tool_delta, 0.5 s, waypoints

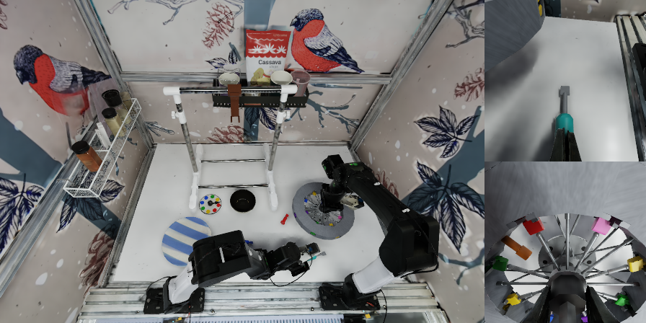R 341 763 395, -1 100 2, -14 2 -99, 32. L 271 861 231, 85 47 23, 26 0 -97, 0. Camera 894, 1 77 63, 100 -1 0

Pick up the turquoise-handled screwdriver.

R500500500500500500468 L506493500500501500500
